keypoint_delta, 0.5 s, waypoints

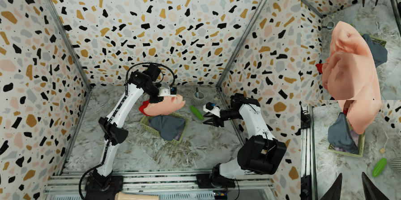R 321 673 412, -68 71 20, 29 1 96, 44. L 75 591 492, 55 82 18, -8 26 -96, 12. Camera 875, 0 77 64, 100 0 0

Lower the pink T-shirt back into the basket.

R500500500499500496501500504 L551568513466516507463525484
